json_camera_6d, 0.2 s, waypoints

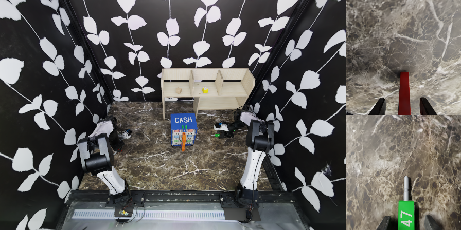R 334 143 1014, -57 52 64, 0 -77 63, 42. L -356 215 902, -9 70 71, 76 51 -41, 41. Camera 883, 1 -64 -77
{"right": {"position": [0.334, 0.143, 1.014], "rotation": [-0.821, -0.365, -0.439, 0.005, -0.773, 0.635], "gripper": 0.042}, "left": {"position": [-0.356, 0.215, 0.902], "rotation": [0.648, -0.498, 0.576, 0.756, 0.513, -0.407], "gripper": 0.041}}

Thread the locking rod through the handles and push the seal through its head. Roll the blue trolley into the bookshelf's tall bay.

{"right": {"position": [0.334, 0.143, 1.014], "rotation": [-0.821, -0.365, -0.439, 0.005, -0.773, 0.635], "gripper": 0.038}, "left": {"position": [-0.355, 0.215, 0.902], "rotation": [0.649, -0.499, 0.574, 0.756, 0.512, -0.408], "gripper": 0.035}}
